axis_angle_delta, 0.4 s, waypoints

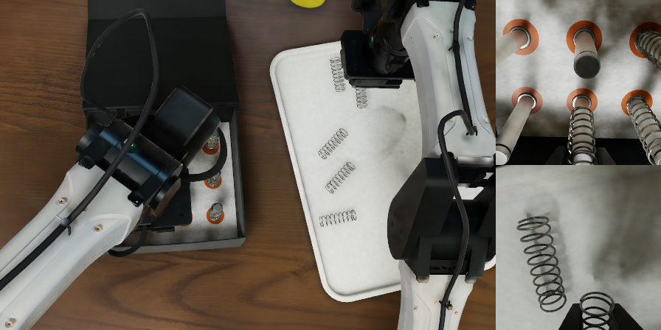R 496 -251 34, -2 5 -100, 3 -100 -5, 14. L 294 40 89, 3 -2 -100, 9 -100 2, 14. Camera 158 1 872, 24 -10 -96, 0 -99 11

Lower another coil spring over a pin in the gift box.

right position: -7.0 7.0 7.0; rotation: 0.50 0.31 -0.81 45.3; gripper: 0.0
left position: -0.2 0.0 -1.8; rotation: 0.54 0.84 0.07 2.0; gripper: 0.0
